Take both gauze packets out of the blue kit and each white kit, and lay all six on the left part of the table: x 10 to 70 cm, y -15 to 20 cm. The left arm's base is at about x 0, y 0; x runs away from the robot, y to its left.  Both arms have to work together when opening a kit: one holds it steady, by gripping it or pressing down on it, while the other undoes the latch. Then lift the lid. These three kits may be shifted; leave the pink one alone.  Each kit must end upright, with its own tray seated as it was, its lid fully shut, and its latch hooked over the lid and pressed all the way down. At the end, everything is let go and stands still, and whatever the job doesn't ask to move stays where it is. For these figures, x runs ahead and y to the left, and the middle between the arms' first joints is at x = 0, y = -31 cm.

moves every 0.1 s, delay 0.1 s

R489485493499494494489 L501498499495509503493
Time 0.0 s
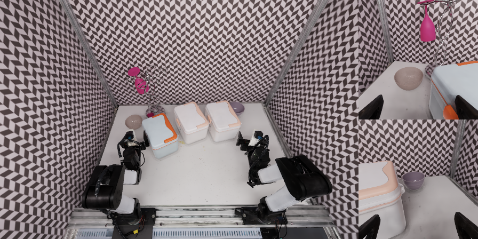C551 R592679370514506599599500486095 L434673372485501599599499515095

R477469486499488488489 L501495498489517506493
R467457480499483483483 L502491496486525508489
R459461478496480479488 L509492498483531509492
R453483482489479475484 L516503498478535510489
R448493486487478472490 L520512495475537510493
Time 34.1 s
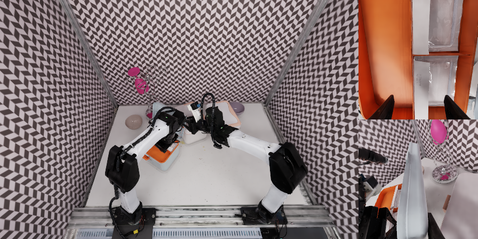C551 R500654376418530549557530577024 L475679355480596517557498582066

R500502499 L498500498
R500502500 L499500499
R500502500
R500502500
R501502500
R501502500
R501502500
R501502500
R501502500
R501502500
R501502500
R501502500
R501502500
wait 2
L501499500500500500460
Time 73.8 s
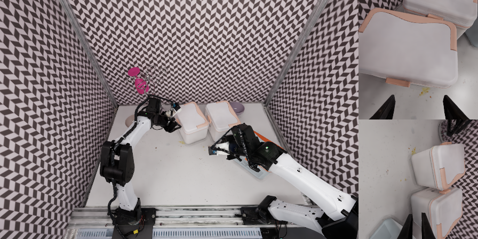C551 R539659342455570556488434574009 L491673385568566533550490414064

R453502482502487503500 L491512520512515492500
R474500494501495503500 L503494509512513493500
R490496503501500503500 L513477502512511494500
R494496504501502503500 L516471500511509494500
R494497504501501503500 L514474500510508495500
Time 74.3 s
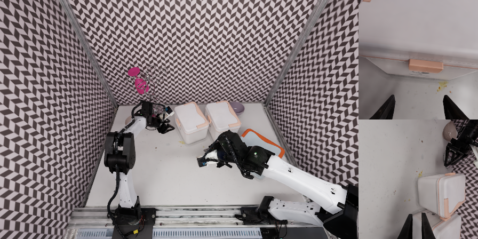C551 R526661335446569548477433570009 L483685391573562529544491410064

R494497503500501503500 L513475499508507496500
R496498503 L511478499507506497500
R497499501 L508482498505504498500
R498498501 L503488498503502499500
R499498500 L500492498
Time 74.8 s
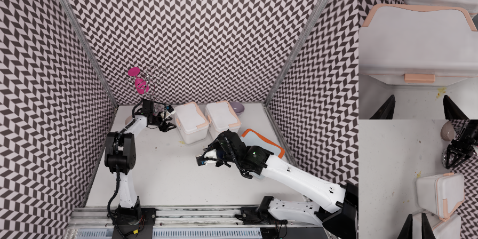C551 R525660336445568549479432570009 L486680392577557528537495407064

L499496499
hold
L499501500
L499502500
L499502500
L499502500
L499502500
L499502500
L499502500
L499502500
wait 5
L503508503
L506513504
L508517506500501500500
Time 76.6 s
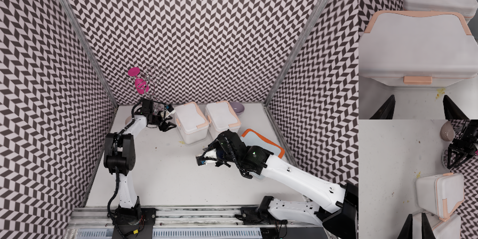C551 R525660336445568549479432570009 L486678391578556529537497407064

L509521506
L507524505
L507524505
L508523505497501501500
L510522504497501501500
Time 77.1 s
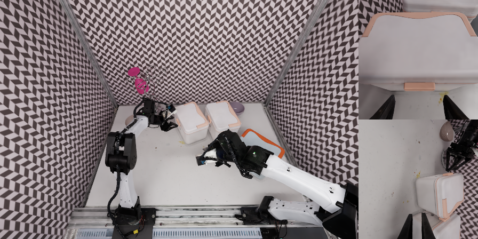C551 R525660336445567549480432570009 L489680393578555529536499407064

L510521505497500501500
L509517506
L505513506
L503512506
L502512506
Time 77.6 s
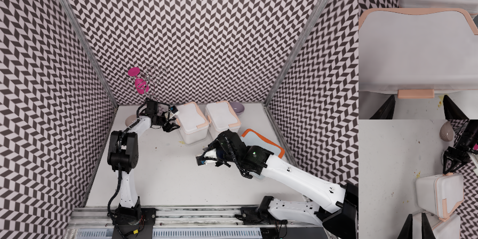C551 R525660336445567549480432570009 L491683393578556528535498406064

L502513505
L502513505
L502511503
L501506502
hold
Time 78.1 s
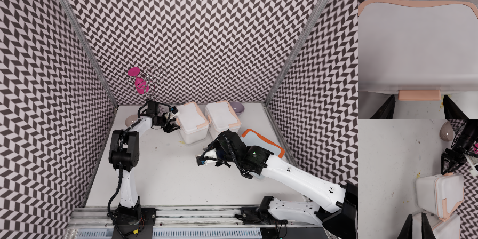C551 R525660336445567549480432570009 L491686394578557527535496407064

L500498501
hold
hold
hold
L500500500500500500460
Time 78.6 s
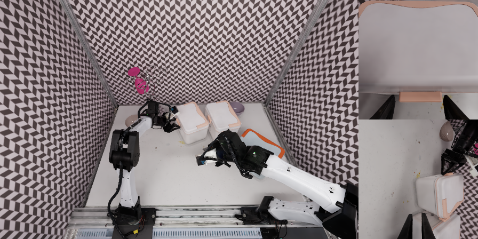C551 R525660336445567549480432570009 L492686394578557528536497407064

L500500500500500500460
L500500500500500500460
L500500500500500500460
L500500500500500500460
L500500500500500500460
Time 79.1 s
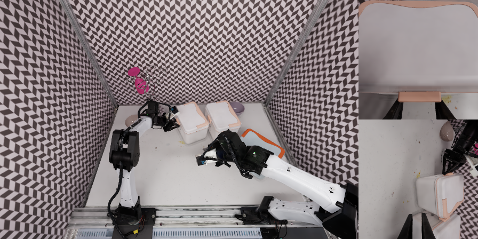C551 R525660336445568549479432570009 L492686394578557528535497407042

R490501507 L496497493500498499490
R480502513500499499500 L493493486500496499490
R475504517 L483494474500493500490
R475506518 L475494464499491500490
R477504515501498500500 L472495461499490500490
R476502515 L469495463500489500490
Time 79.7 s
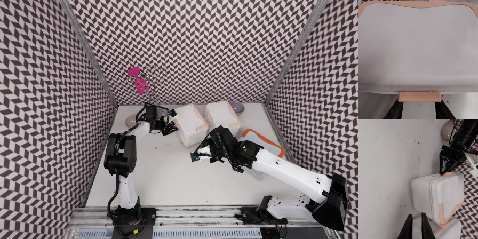C551 R519661341446570548478434572009 L489686387576557532540497409042

R475501515 L467494465500488499490
R475502514501498501500 L468494467500488499490
R475503514 L467494467500488499490
R475503514500498500500 L467494467500487499490
R475504513 L468494467501488499490
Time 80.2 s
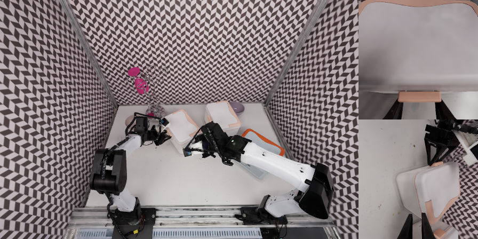C551 R512662347446570548477434571009 L478686373571557541552497414042

R475504513500497500500 L468494466501488499490
R475506512500497500500 L469494466501488498490
R476506512 L470494468501488498490
R473508514499497500500 L472496469502490497490
R469508516499497500500 L474498471503491496490
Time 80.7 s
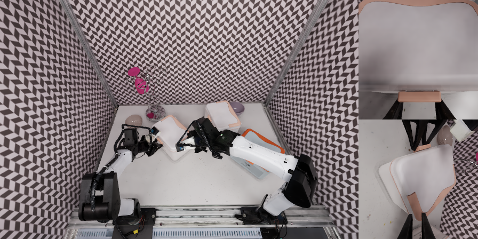C551 R503662353446570546475434571009 L466686360564558551564497423042

R466508518499497499500 L482500479504494495490
R467511517498497499500 L491501485505498495490
R475516511498497498500 L498501492504501496490
R482522505498497497500 L500500494503501497490
R492528498498497497500 L500500494
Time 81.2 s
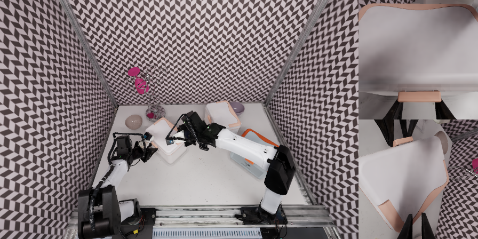C551 R492663361444569545474433570009 L460686355561554558569498428042

R496528495498498498500 L501500494
R499527494 L500501494
R500524494 L500501494
R499520495 L500500494
R498514496 L501500495
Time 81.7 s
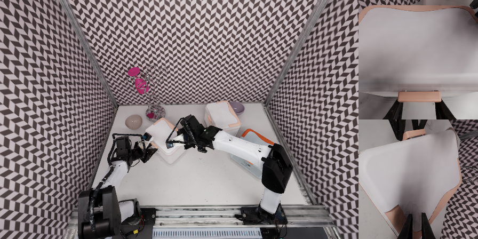C551 R492670360446572543472436571009 L460686354562552559570498428042

R499515495 L501500497
R501517494 L502500498
R502518493 L502500498
R504520492 L502500498
R504520492498499498500 L502501498
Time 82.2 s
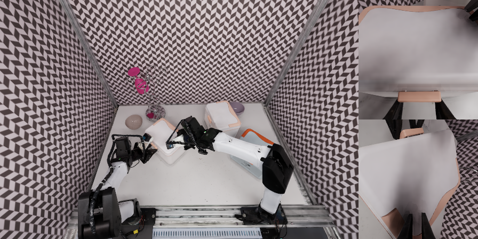C551 R492671361443569545474433569009 L460686354562552559570498429042

R504520491497499497500 L502501498
R505520491496499496500 L501500498
R505520491496499496500 L501500498
R505520491496499496500 L501500499
R505520491496499496500 L501500499
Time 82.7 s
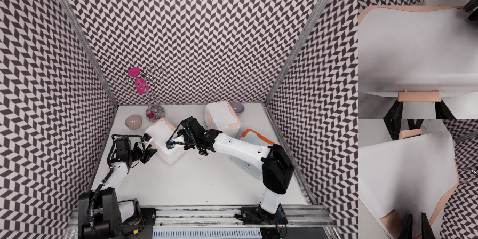C551 R491671361442567546475432568009 L460686354562552559570498429042

R505520491496499495500
R505519492496499495500
R505519492495499495500
R505518492495499495500
R505518492495499495500
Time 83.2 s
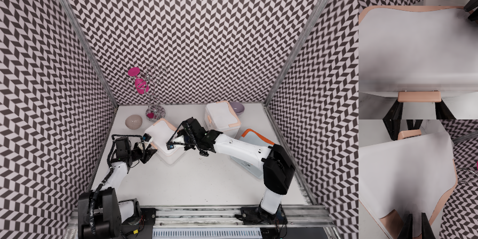C551 R491671361441566547475431568009 L460686354562552559570498428042

R505518492495500495500
R505518493495500495500
R505518493496500495500
R505518493496500495500 L501500500499501500517
R505518493495500495500 L501500499499501500517
R505517493495500495500 L501500500499500500516
R505517494495500495500 L497500504
R505517494495500495500 L496499506500497501500
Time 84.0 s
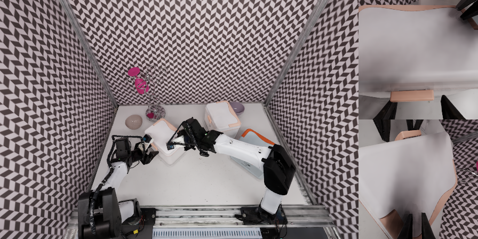C551 R491671361441566547475430567009 L461686352565552556567496426058

R504517494495500495500 L496499506500496501500
R505517494496500495500 L493504502493496507500
R504516494496500495500 L491509497486495513500
R504516494496500495500 L491507497483496517500
R505516494496500495500 L491509495482497519500
R504516494496500495500 L490511494481497519500
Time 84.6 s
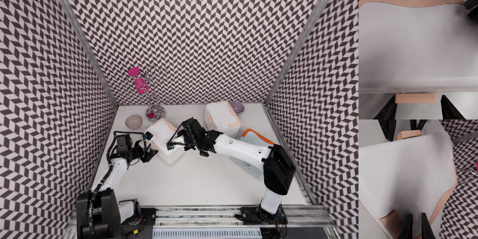C551 R491671361441566547475430567009 L460685353559562553569496428058

R504516494496500495500 L490512493481497520500
R505516494496500495500 L493508497483498518500
R505516494496500495500 L497504502486500517500
R504516494496500495500 L496504501490499513500
R504517494496500495500 L495505500494499509500
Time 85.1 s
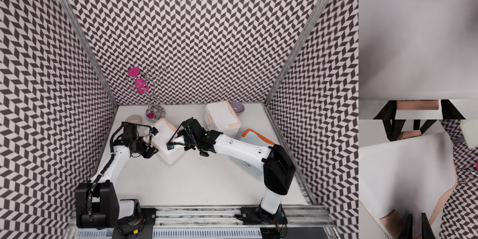C551 R491671361441566547475430567009 L460685353545580539570495428058

R504517494495500495500 L496505499497499505500
R505516494495500495500 L496504500498499504500
R504516494496500495500 L496503501499499503500
R504516494496500495500 L496502502499499503500
R504516494496500495500 L497502502
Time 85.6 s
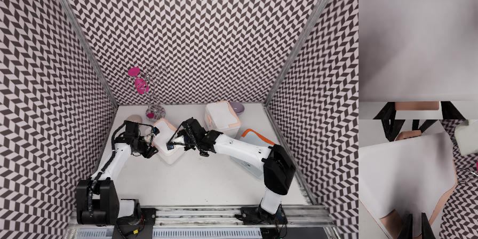C551 R491671361441566547475430567009 L460686353542583536570496429058

R504516494495500495500 L498501502
R504516494495500495500
R504516494496500495500
R504516494496500495500
R504516494495500495500
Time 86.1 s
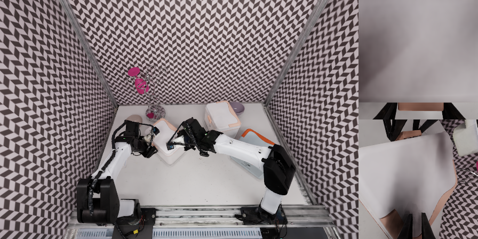C551 R491671361441566547475430567009 L459686353540584536571497429058

R505516494495500495500 L501500500500500500460
R505516494495500495500 L501500500500500500460
R505517494495500495500 L500500500500500500460
R504516494495500495500 L500500500500500500460
R504516494496500495500 L500500500500500500460
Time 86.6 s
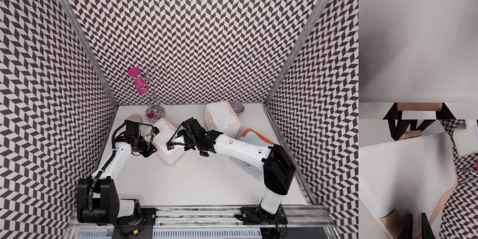C551 R491671361441566547475430567009 L459686353540584536570497429042

R504516494496500495500 L498500498495500505490
R504516494495500495500 L496501495490500510490
R505516494495500495500 L495500494486500514490
R505516494495500495500 L494499493485499515490
R504516494495500495500 L494498492484499516490
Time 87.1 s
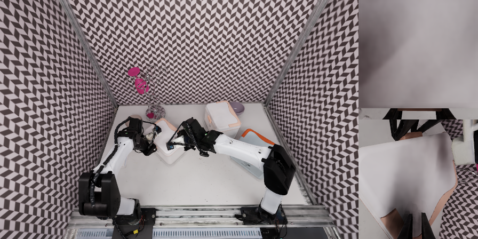C551 R491671360441566547475430567009 L459686353532591527570497429042

R505516494495500495500 L494497491484499516490
R505516494495500495500 L493496492485499515490
R505516494496500495500 L494494492486500515490
R505516494495500495500 L495492494491500510490
R505516494495500495500 L496490495495500505490
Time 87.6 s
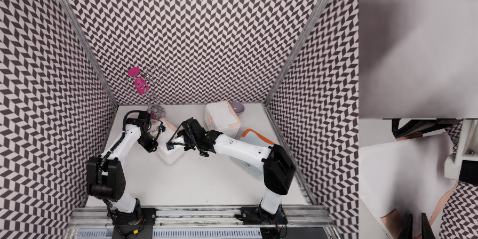C551 R491671360441566547475430567009 L458685352513599509571497429042

R505516494495500495500 L497490495502499498490
R505516494495500495500 L497491496507499494490
R505516494495500495500 L502490501514501486490
R504516495496500495500 L506489505520502480490
R505516495496500495500 L506489506522503479490
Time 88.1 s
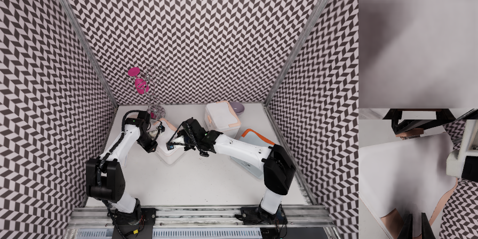C551 R491671360441566547475430567009 L457684351516598512571497430042

R505516495496500495500 L507490507522503479490
R505516495496500495500 L507491508522503479490
R505516495496500495500 L507491508523503479490
R505516495496500495500 L507490508523503479490
R505516495496500495500 L507490508523503479490
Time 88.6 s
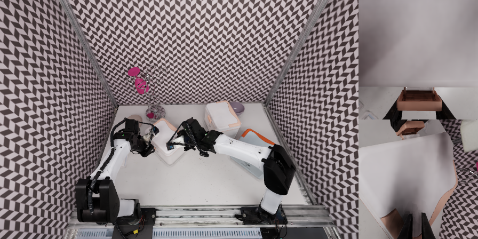C551 R491671360441566547475430567009 L457684351537587533571497429042

R505516495496500495500 L507489508523503479490
R505516495496500495500 L507489508524503479490
R505517495496500495500 L507488508524503479490
R505516495496500495500 L506487508525503479490
R505516495496500495500 L506486508525503479490
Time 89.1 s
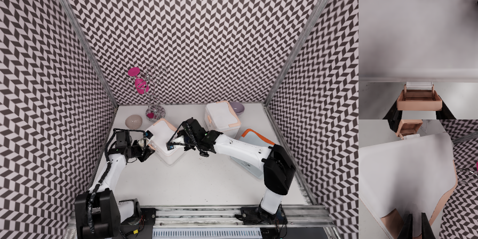C551 R491671360441566547475430567009 L457685351554568550570497429042

R505516495496500495500 L505484508525502479490
R505516495496500495500 L504484507524502481490
R505516495496500495500 L503484505523502482490
R505516495496500495500 L502490502518501484490
R505516495496500495500 L501497500513501486490
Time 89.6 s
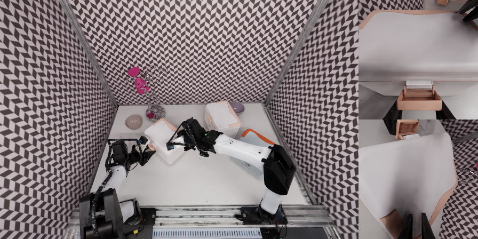C551 R491671360441566547475430567009 L458686352566543562570498428042

R505516495496500495500 L500496500509501490490
R505516495496500495500 L500495499506501493490
R505516495496500495500 L500495498504500496490
R505516495496500495500 L500495498503500496490
R505516495496500495500 L500495498503500497490
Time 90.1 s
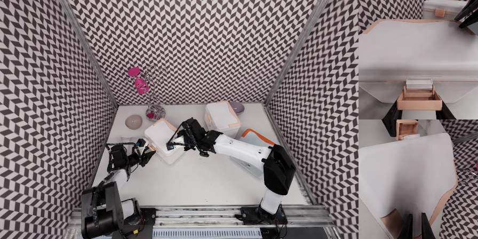C551 R491671360441566546475430567009 L458686352569533565569498428042

R505516495496500495500 L500495498502500497490
R505516495496500495500 L500495498502500497490
R505516495496500495500 L500495499
R505516495496500495500 L500496499
R505516495496500495500 L500496500
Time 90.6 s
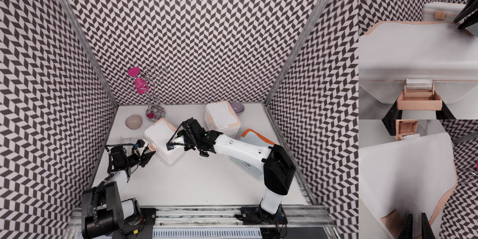C551 R491671360441566546475430567009 L458686352569530566569498428042

R505516495496500495500 L501497500
R505516495496500495500 L501497500
R505516495496500495500 L501497500
R505516495496500495500 L501497500
R505516495495500495500 L501498500
R505517495495500495500
R504517495495500495500
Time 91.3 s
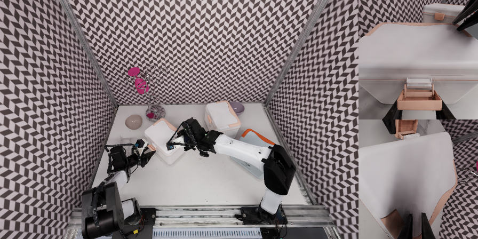C551 R491671360441566547475430567009 L458685352569530566570498428042

R504517495495499496500
R504517495495499496500 L501499500500501500521
R504517494495499496500 L500500500500500500521
R504517494495499496500 L500500500500501500519
R504516495495500496500 L498503501501500503500
R504516495495500496500 L498505501500500504500
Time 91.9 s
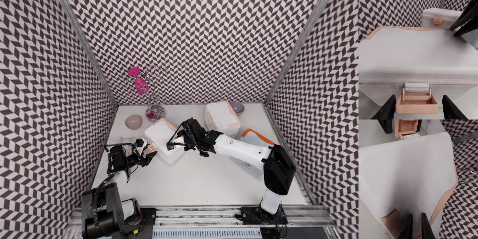C551 R491671360441566547475430567009 L459684351571527565569495427062

R504516495495500496500 L497506501500499504500
R504516495495500496500 L496512497491499510500
R504516495495500496500 L496519491482498515500
R504516495495500496500 L496514492479498519500
R504516495495500496500 L497513490478499520500
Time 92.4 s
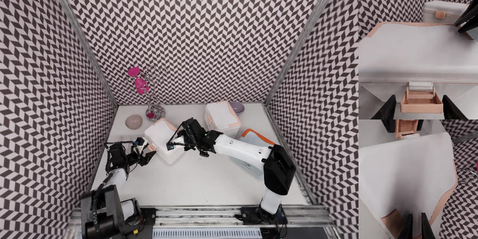C551 R491671360441566547475430567009 L457683352568536564570497428062

R504516495495500496500 L497516488476499520500
R504516495495500496500 L495516486476499520500
R504516495495500496500 L495516485476499520500
R504516495495500496500 L495515486476499520500
R504516495495500496500 L494515486475498520500
